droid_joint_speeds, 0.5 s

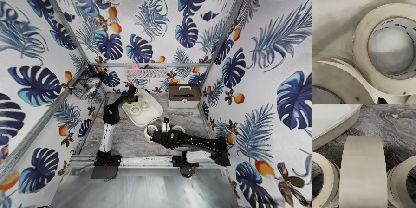R joints 75 63 56 -69 43 68, 166 -142 190, 70 0 -72, 1 -100 1, 36. L joints -16 141 126 -44 -8 -13, 585 166 69, 53 0 -85, 0 -100 1, 27. Camera -152 -79 891, 64 1 -77, 1 -100 0

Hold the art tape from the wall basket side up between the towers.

[0.00, 0.00, 0.00, 0.00, 0.00, 0.00, 1.00, 0.00, 0.05, 0.01, 0.03, -0.02, -0.02, 1.00]
